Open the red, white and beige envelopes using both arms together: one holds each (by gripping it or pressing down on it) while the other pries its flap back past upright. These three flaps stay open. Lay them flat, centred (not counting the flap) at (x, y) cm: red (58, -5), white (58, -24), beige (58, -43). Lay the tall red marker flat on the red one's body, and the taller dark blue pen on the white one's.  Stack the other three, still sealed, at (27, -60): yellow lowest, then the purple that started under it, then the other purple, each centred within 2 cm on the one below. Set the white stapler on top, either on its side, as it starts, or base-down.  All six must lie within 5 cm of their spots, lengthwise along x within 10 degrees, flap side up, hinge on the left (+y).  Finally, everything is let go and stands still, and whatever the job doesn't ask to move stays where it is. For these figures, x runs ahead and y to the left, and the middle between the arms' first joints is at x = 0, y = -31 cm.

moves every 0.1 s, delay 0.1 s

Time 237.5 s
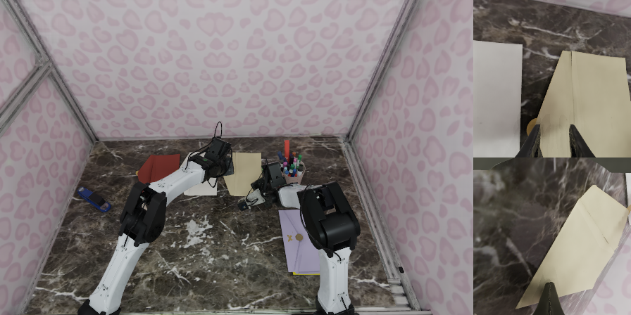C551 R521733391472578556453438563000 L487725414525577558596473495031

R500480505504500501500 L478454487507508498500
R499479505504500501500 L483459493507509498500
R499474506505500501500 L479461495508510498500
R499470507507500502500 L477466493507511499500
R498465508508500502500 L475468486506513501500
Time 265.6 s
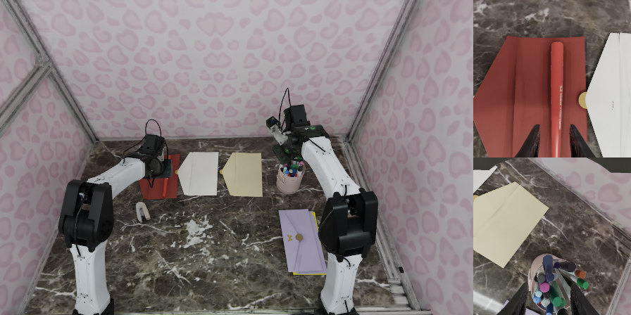C551 R542688398493586550582477552045 L425721407499586550600498506032

L500503499
hold
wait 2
R499510505497500499495
R499518509494499497495
R499524513492498497494
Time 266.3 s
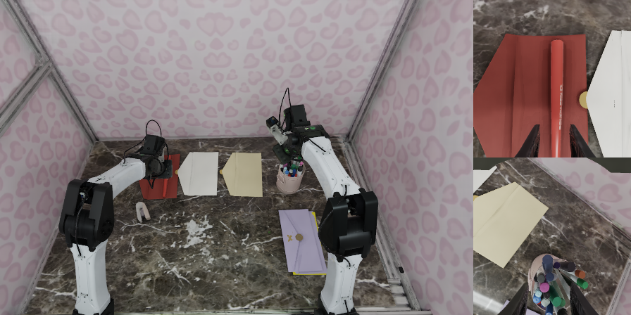C551 R542687398493586550582476552043 L425722407499587550600498506032

R499529510491498497494
R499535504491498497494
R500532502492498497500
R499528504494498498500
R499528505495498498500
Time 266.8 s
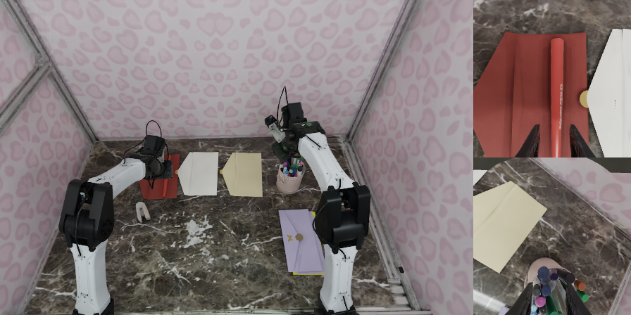C551 R541691402494588547582477553035 L425722406499587549600498506032

R499526505495498498500
R499524506496498498500
R498525507497498499500
R498526508497498499500
R498525507497498499500
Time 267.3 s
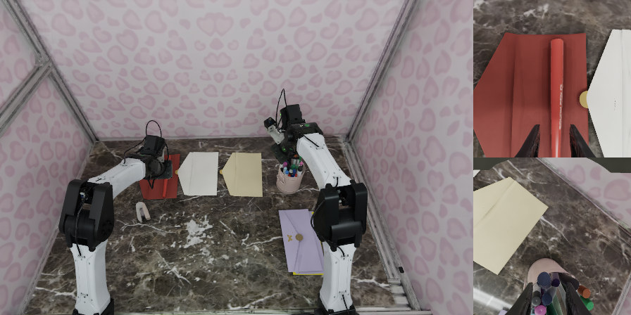C551 R541694403494588546582478553035 L425722406499587550600498506032

R499525504496498498495
R499524502495498498495
R500523501495498498494
R499523501495498498494
R500522501495498498494
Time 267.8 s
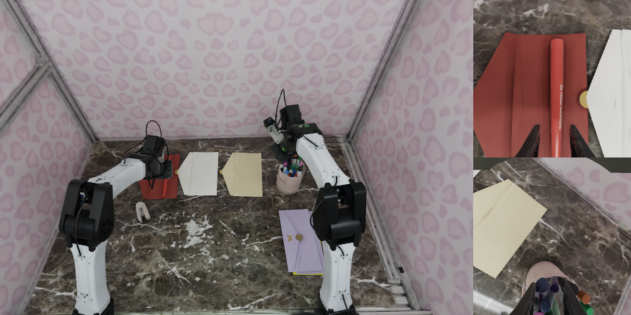C551 R541695404494588547582477553029 L425722406499587550600498506032

R500519501496498499494
R499510500498499499494
R500505498498499499494
R500504498499500500494
R500501498499500500494
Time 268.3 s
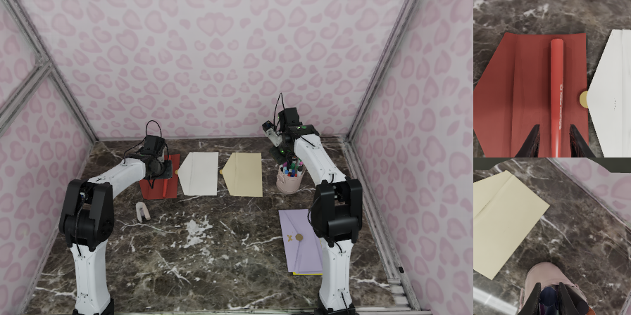C551 R541700405494590544581478555018 L425722406499587550600498506032

R500500498499500500494
R500500498499500500495
R500500498500500500495
R500500499500500500507
hold
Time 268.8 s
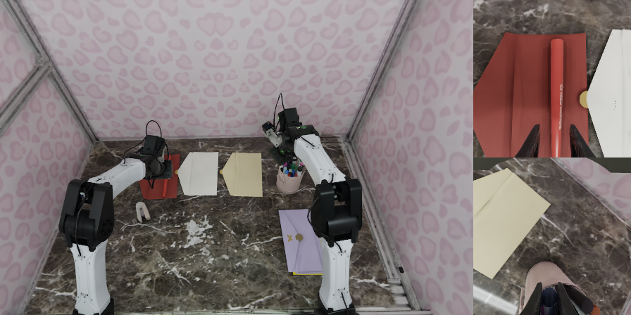C551 R541700405495590544580478555017 L425722406499587550600498506032

hold
hold
R497494501
R495489503
R493477505502500503500
R492466507505500506500
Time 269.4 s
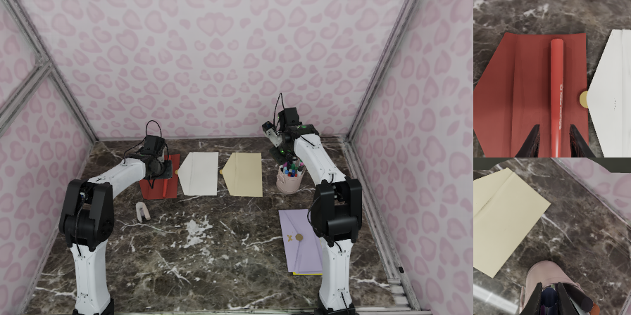C551 R541699405495590543580478555017 L425722406499587550600498506032

R493457506508501510500
R492452504509500514500
R492453502509500514500
R496440501512501515500
R497429500514501516500
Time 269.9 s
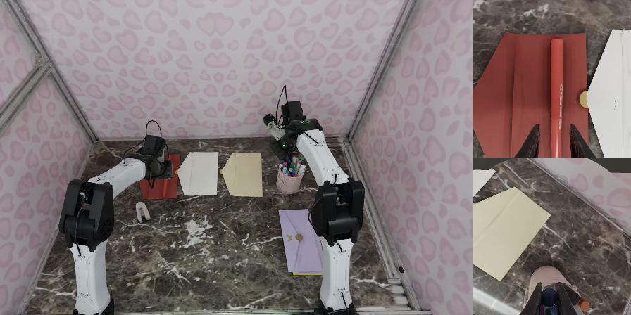C551 R540692406487588546582483554017 L425722406499587550600498506032

R496425500515500516500
R499423498515500517500
R501426494514499517500
R503431491513499517500
R506432488514499517500
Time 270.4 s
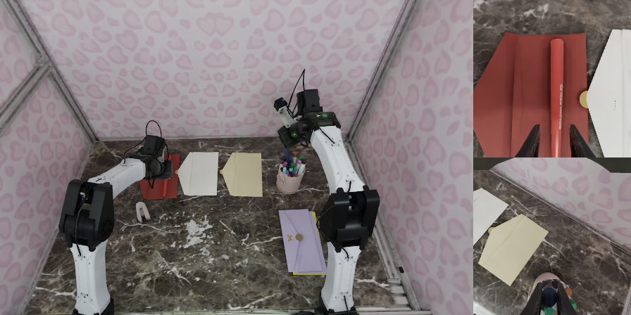C551 R542675406475579556585490551017 L425722406499587550600498506032

R508432486515499518500
R506439486514498516500
R508447486514498515500
R508455487513497515500
R488467493508496516500 L503488499502504499500
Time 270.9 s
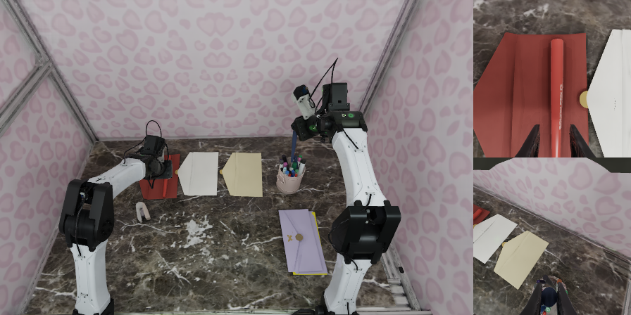C551 R548659402465567565587498549017 L425722406499587550600498506032

R468472501504495517500 L506476498504509497500
R451476507500493518500 L508464496506513496500
R457479507501493514500 L508462499506511496500
R459491508498494515500 L508455500508512496500
R461503506494495515500 L508456498508513496500
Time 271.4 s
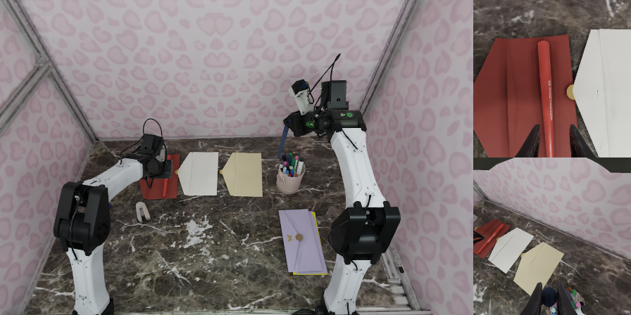C551 R539655402452561563585512552017 L428717405507586551600494496032

R456507509493495517500 L509455495508515495500
R463502508496495514500 L506464495506511497500
R464503508497495515500 L507470493506512496507
R466505508498495516500 L508477492505513496507
R462514509496494517500 L510479490506515495500
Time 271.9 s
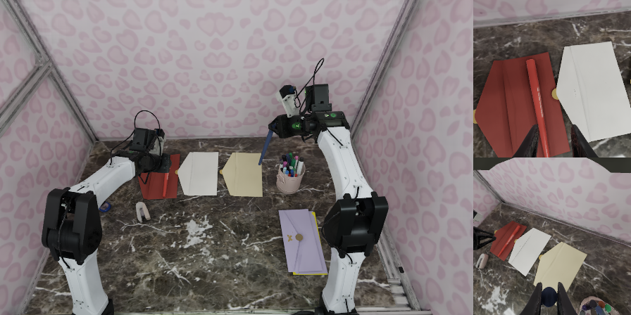C551 R528662404442560555580529552017 L432706404519581556598490482036

R467513508497494514500 L507479495506512496500
R466515508496494514500 L509479497508513496500
R467514508496494515500 L510481497509514495500
R463517508496493517500 L512484495510516495500
R469513507497494514500 L509483497509512496500
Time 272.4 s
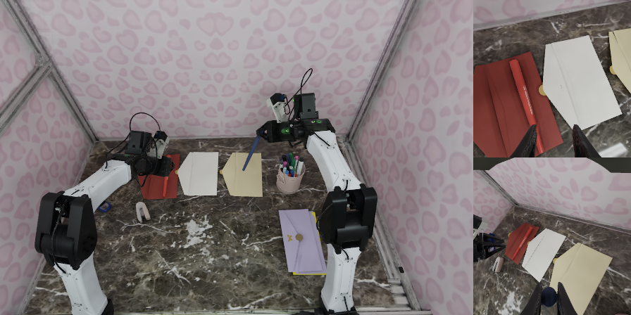C551 R518671406432556547573545552017 L436705401531578554594485468038

R467514506496494515500 L510481499510513495507
R465512507496494516500 L511479499511514494507
R461516508496493518500 L512480496512516494500
R468512505497493514500 L509481498510512495500
R466512505496493515500 L511476498511513495505
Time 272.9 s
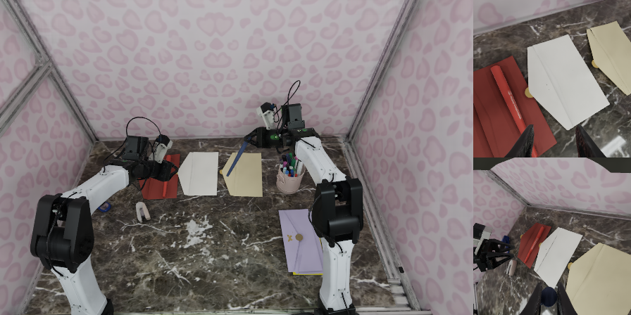C551 R509681408423549540564559550017 L439705399542574553588482455044

R463508506496493516500 L512471498512514494505
R457510507495493518500 L513468495512516493500
R464507504496494514500 L510471496510513495500
R464504505496494514500 L510472496510513495500
R466496506498494514500 L510473495510513495500
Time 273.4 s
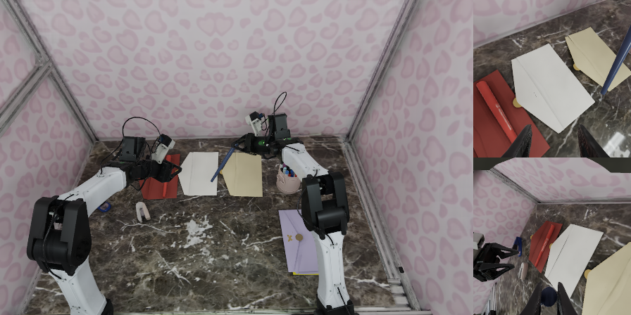C551 R496692410414541531551574544017 L444701397555567551578481441049

R465493507499494514500 L509472495510512495500
R466492506499494513500 L508472495509511495500
R469488505500494512500 L507474496509510496500
R478484504502495510500 L505478497507508497500
R483481504501497508500 L505477497507508496500
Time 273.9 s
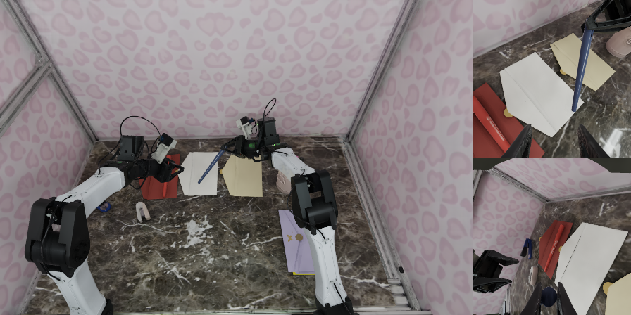C551 R486697412409533526541582539017 L447697395563562547570481432049

R485480503500498507500 L505475497508509496500
R484480503499498506500 L505474497508509496500
R483483502498498506500 L506473497508509496500
R484486501497499505500 L506472497508509496500
R485489500496499505500 L506471497508509496500
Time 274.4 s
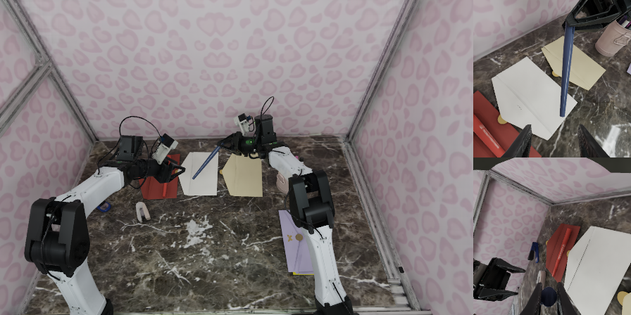C551 R483693413408530525537586535017 L449695394568559544564480426049

R486490501497499504500 L505471497508508496500
R488490502499499503500 L503473498507506497500
R490491501501499503500 L501475499506505497500
R492492501 L500476500506503498500
R493493501 L499477501506503498500
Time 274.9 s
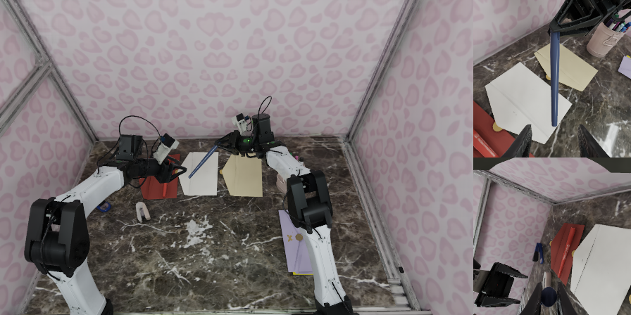C551 R481692413407529525536588531017 L451693393572556541560481422049

R493493501502498502500 L499478501506502498500
R493493501503498502500 L499478501506502498500
R493493501503498502500 L499480501505502498500
R495494499 L500486501504502499500
R497495499 L501495500
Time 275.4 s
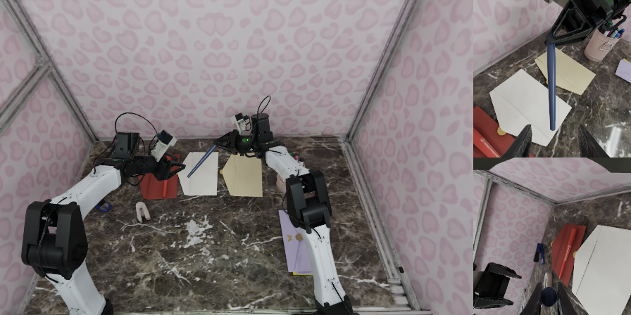C551 R480692414407528524535588531017 L451688393574552543558484420049

R499496500 L501503499
R500497500 L500505499
L500505499
L500504500
L500504500
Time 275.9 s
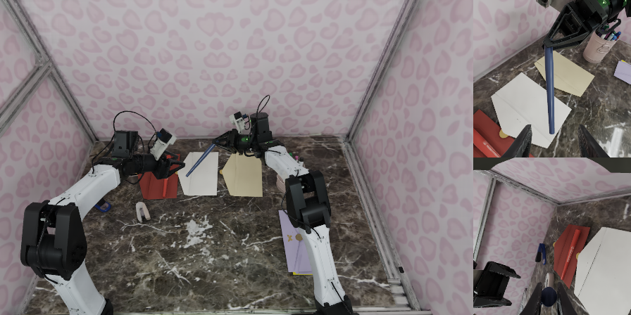C551 R479690414406526524533588533017 L451687393574552543557485419049

L500504500
L500504500
L500503500
L500504500
L500503500
L500503500
L500503500
L500503500
L500503500
L509512508499499500500
L519521516
L525527522499498500500
L521520519
L519510520502497499496
L517501522504497499500
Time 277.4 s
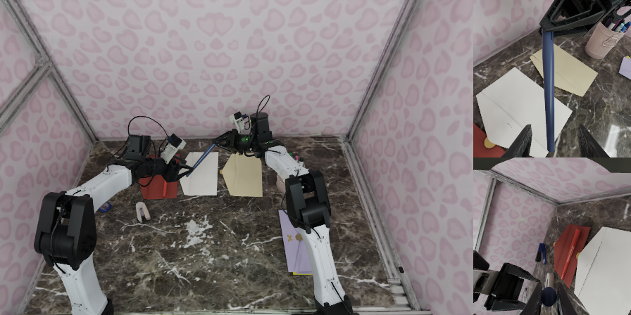C551 R479690414406526524533588533017 L457697396574554539557481420048

L518500523504497499500
L517504520503497499500
L516505515502498499500
L511502513502498499500
L509500513502498499495
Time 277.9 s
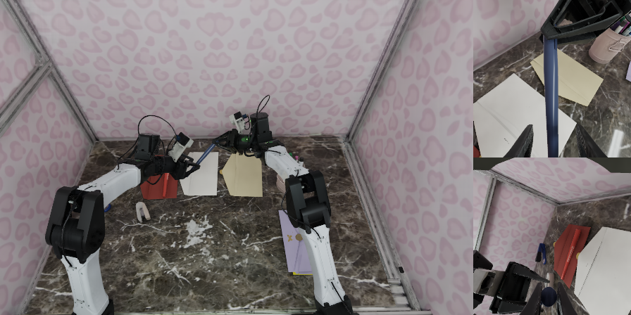C551 R479690414406526524533588533017 L462699400574554541557482420046

L509499513503498500495
L510500513503498500495
L512502512
L511503511
L509502511
